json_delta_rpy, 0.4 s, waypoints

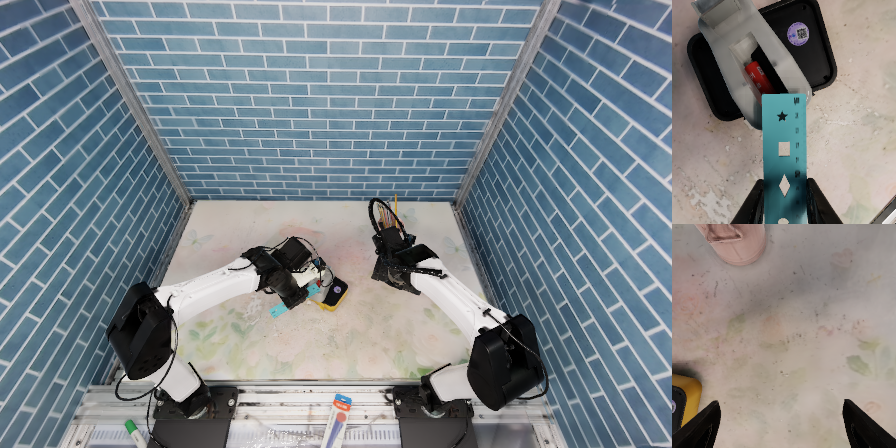R 296 -236 152, 39 -17 -90, -39 -92 1, 87. L 253 54 121, 18 -24 -96, -81 -58 -1, 29. Camera -135 -42 899, 65 -1 -76, -1 -100 1

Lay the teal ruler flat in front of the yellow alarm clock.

{"right": {"position": {"x": 0.1, "y": -0.1, "z": 0.0}, "rotation": {"roll": 0.0, "pitch": -0.1, "yaw": 0.0}}, "left": {"position": {"x": -40.0, "y": -76.0, "z": -22.0}, "rotation": {"roll": -5.5, "pitch": -6.7, "yaw": -31.0}, "grip": 0.28}}
